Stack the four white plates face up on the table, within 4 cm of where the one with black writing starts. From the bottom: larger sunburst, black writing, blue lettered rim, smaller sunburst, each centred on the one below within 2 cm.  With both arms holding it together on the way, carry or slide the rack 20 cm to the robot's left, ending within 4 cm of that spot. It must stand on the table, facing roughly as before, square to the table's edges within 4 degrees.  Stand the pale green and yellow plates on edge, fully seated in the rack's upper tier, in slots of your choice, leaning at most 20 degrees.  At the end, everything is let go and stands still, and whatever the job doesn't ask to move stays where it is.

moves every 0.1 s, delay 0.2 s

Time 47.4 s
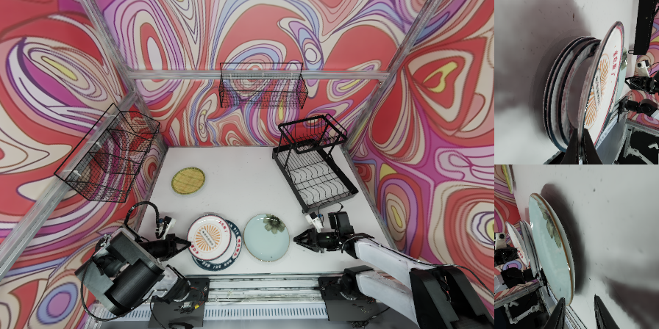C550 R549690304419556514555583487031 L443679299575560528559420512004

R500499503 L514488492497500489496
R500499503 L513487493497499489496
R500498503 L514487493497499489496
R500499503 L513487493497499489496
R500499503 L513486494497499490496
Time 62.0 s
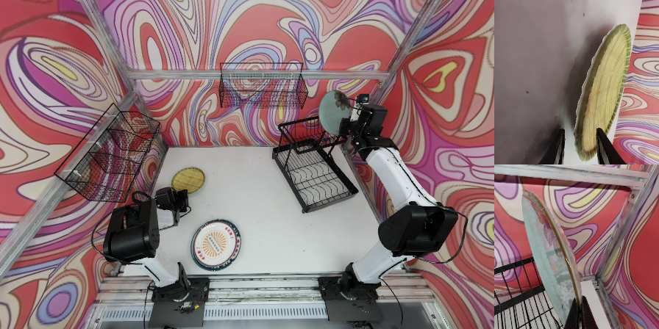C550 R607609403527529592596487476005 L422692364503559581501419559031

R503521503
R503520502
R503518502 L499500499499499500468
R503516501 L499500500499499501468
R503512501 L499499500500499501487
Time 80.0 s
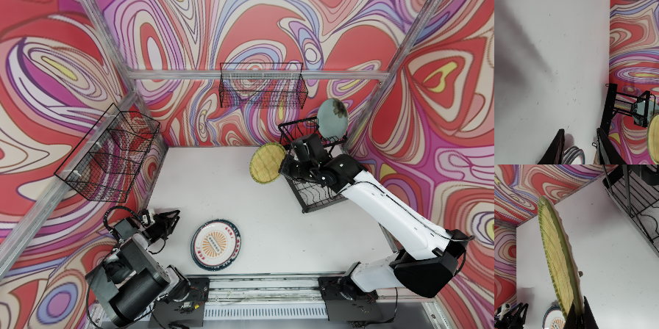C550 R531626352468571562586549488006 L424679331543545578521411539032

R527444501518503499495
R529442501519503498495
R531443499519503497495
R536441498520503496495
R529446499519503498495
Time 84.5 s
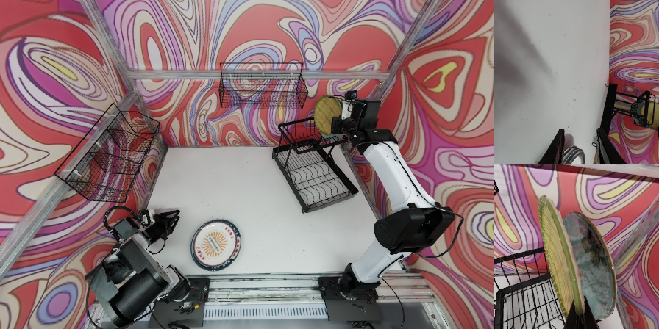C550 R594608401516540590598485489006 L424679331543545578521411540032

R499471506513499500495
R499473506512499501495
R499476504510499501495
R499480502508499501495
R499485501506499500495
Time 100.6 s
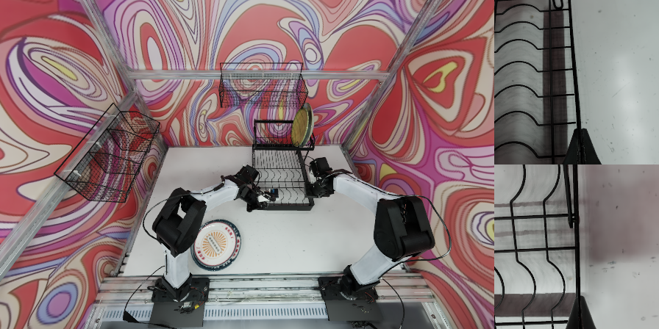C550 R575685357500595530600501496003 L521682338563578496495499400003

R502501503503499499534 L502498509500496495535
R502499503502499499535 L501496509499496495535
R502499503502499498524 L502494509500497495523
R503499502 L502493510502499496500
R503499502502499498500 L501494510503499496500
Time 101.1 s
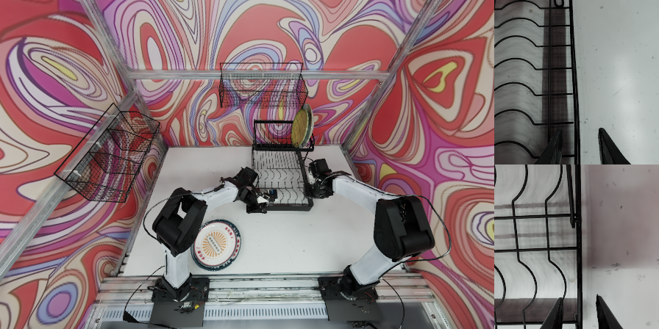C550 R574686357499595531600502497036 L520684338563577496497497400036

R504499503 L501494510503499496500
R503499502 L501494510503500496500
R502493500501500498505 L500489507503500497505
R502488499501500499505 L499484504502501498505
R503475497 L496471502
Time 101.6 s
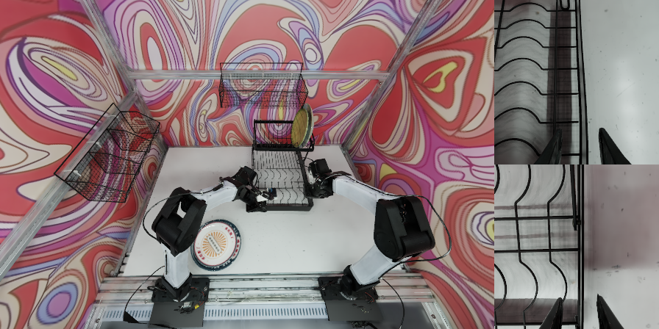C550 R574686357499595532600502498037 L520683339565576498499498400037

R503464495 L493457503
R502458497 L494448502503501498500
R502458498 L497442501505502497500
R502466496 L501444499506504497500
R503473493496501498500 L502449498506504497500
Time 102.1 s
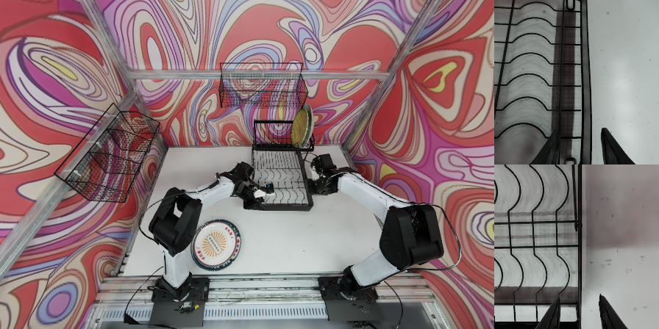C550 R574675357498594535600502499041 L517678341564577497502494400041

R503483493496501498500 L502461497505504497500
R502490495497501498500 L502470496505504497500
R502495496 L503475497505504497500
R502496499 L504475499506504496500
R501495501 L505474501507503496500
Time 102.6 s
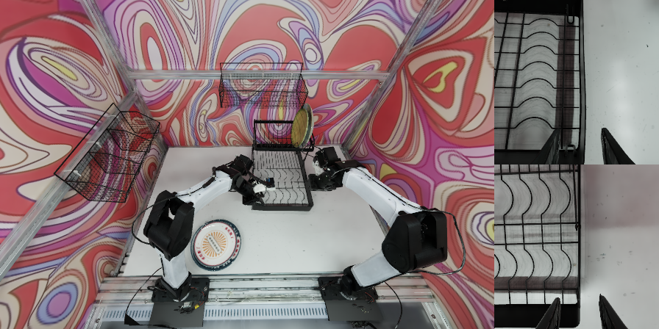C550 R574668356499594533600502498041 L516670340563577496502493400041

R501494502 L506474502507503495500
R500495502 L506476501507503495500
R500498501 L505484500505503497500
L503493498502502498500
L502500498
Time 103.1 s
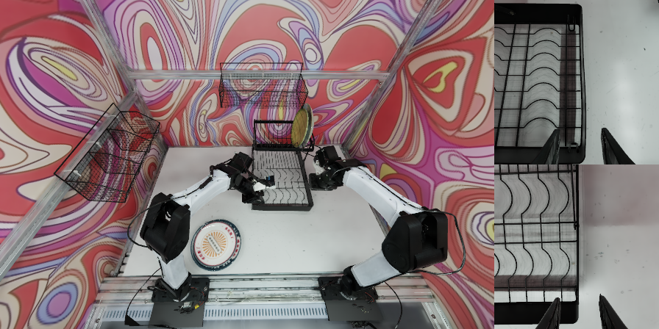C550 R575666356500595533600501498041 L516664341565576499500498400041

L501503498
L501503498
L500503499
L500503500
L500503500
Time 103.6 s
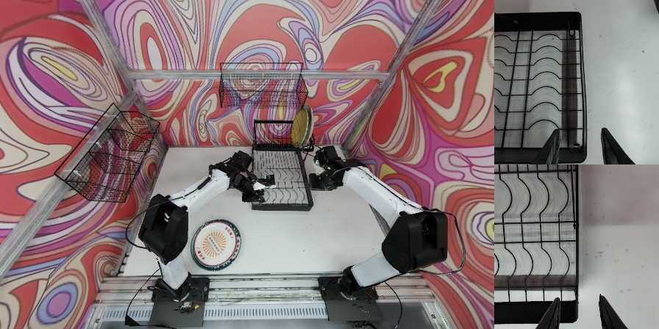C550 R575666356500595532600500498041 L517662341566575499499500400041

L500503499
L500503500
L500503500
L500503500
L500503500
L499503500
L499502500
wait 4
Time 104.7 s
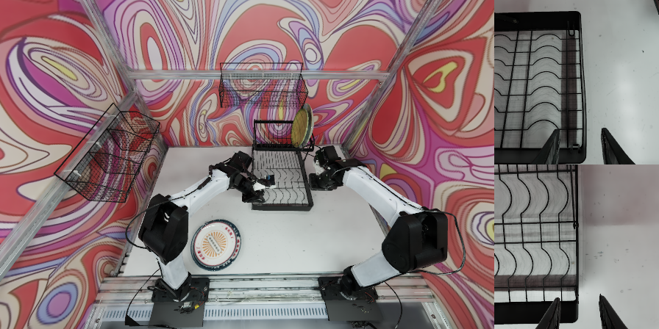C550 R575666356500595532600500498041 L517663341566575499499500400041

hold
hold
hold
hold
hold
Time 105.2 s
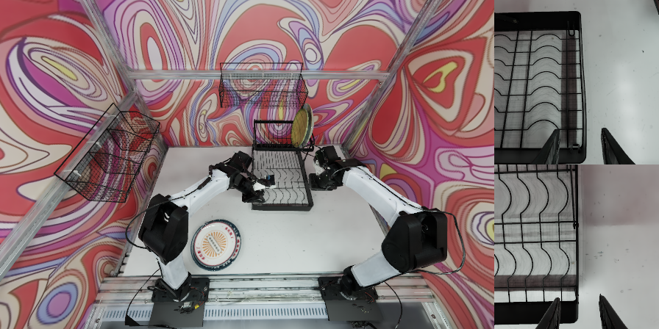C550 R575667356500595532600500498041 L517663341566575499499500400041

done
